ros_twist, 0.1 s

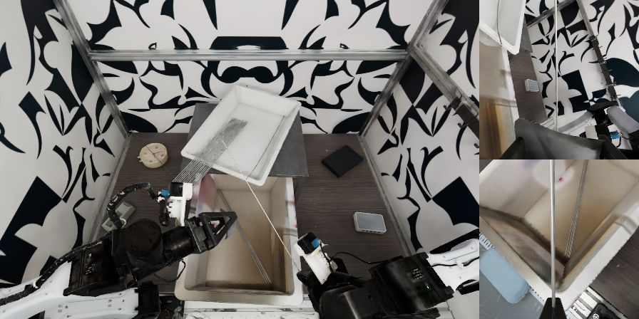R 33 -107 282, 39 48 -78, 63 -76 -15, 2. L 121 71 395, 54 -82 -20, -27 -39 88, 61. Camera -106 48 903, 61 -1 -79, 0 -100 1

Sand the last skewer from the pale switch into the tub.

right_twist: {linear: {x: 0.000, y: 0.000, z: 0.000}, angular: {x: 0.00, y: 0.00, z: 0.00}}
right_gripper: {position: 0.000}
left_twist: {linear: {x: -0.007, y: -0.119, z: -0.051}, angular: {x: 0.01, y: -0.06, z: -0.03}}
left_gripper: {position: 0.057}
